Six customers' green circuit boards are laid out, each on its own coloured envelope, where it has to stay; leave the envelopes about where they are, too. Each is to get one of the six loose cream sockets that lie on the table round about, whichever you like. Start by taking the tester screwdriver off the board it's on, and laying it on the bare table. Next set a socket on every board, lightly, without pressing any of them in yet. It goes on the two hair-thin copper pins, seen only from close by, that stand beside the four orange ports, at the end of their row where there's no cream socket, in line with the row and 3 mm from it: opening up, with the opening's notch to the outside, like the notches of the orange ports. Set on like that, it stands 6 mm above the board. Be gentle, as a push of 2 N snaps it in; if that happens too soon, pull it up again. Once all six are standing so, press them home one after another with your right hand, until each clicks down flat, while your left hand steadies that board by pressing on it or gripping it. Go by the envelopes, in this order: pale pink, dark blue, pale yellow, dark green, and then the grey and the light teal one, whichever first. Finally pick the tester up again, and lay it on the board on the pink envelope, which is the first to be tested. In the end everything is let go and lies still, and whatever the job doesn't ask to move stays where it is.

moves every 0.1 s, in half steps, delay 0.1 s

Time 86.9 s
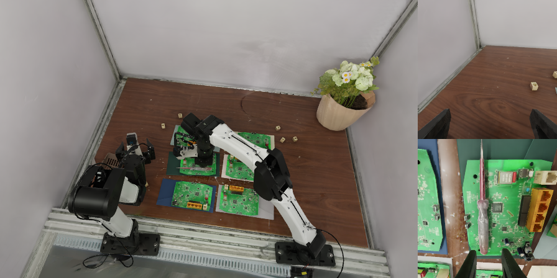C557 R497728367495600500502500600029 L429717386477520595597508522092

hold
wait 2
R500512498
R499524494
R501528492
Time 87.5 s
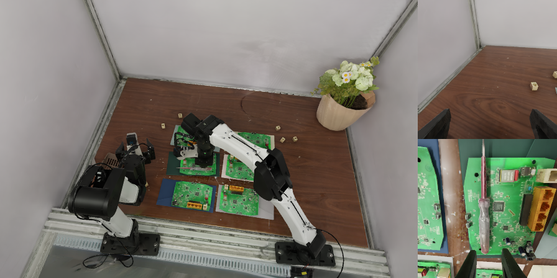C557 R498730367496600499502501600029 L429717386477520595597508522092

R497524494
R492512499505500505500
R490508501505500505500
R492506499505500505500
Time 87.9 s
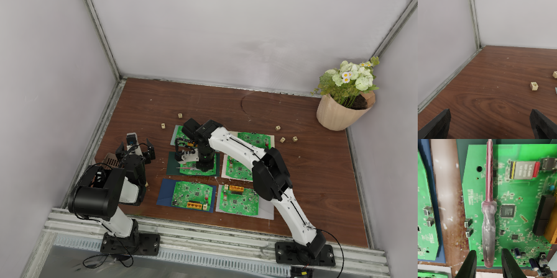C557 R499735366498600497502503600029 L429717386477520595597508522092

R490502501505500505500
R492506499505500505500
R492502499503500506500
R494498499
